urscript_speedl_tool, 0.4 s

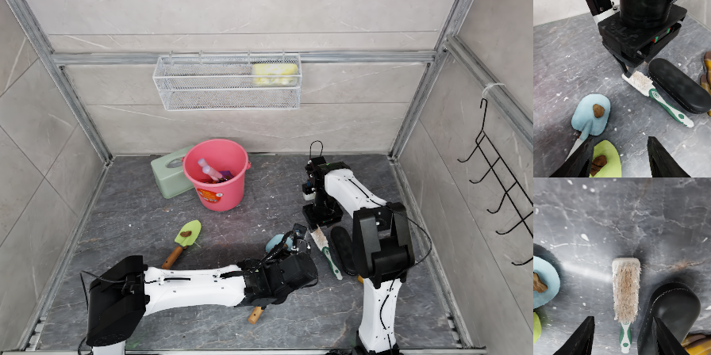R 158 815 499, 1 100 -1, 94 0 33, 47. L 71 751 373, 31 60 74, 92 2 -40, 48. Camera 888, 0 76 65, 100 1 0

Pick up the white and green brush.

speedl(in_tool([-0.010, -0.006, 0.089, 0.00, 0.01, -0.03]), a=5) # right
rq_move(118) # right
speedl(in_tool([0.000, 0.000, 0.000, 0.00, 0.00, 0.00]), a=5) # left
rq_move(119) # left
